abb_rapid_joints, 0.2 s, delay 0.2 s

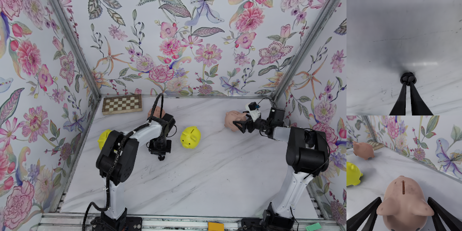R joints -13 118 67 14 -52 -29, 502 -278 90, 66 66 -37, 70 -71 -3, 92. L joints -28 112 79 -58 0 -25, 314 141 33, -1 1 -100, -5 -100 -1, 9. Camera -136 62 884, 64 2 -77, 1 -100 -1
T_ROB_R: MoveAbsJ [-12.8,117.9,66.6,14.1,-52.1,-28.5], vmax, fine, tool0;
T_ROB_R: g_MoveTo 92.2;
T_ROB_L: MoveAbsJ [-28.4,112.5,78.9,-57.7,-0.1,-24.8], vmax, fine, tool0;
T_ROB_L: g_MoveTo 9.1;

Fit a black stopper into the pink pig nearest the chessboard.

T_ROB_R: MoveAbsJ [-11.2,119.6,68.6,16.5,-51.1,-27.0], vmax, fine, tool0;
T_ROB_R: g_MoveTo 93.6;
T_ROB_L: MoveAbsJ [-28.4,112.5,78.8,-57.6,-0.1,-24.7], vmax, fine, tool0;
T_ROB_L: g_MoveTo 8.0;
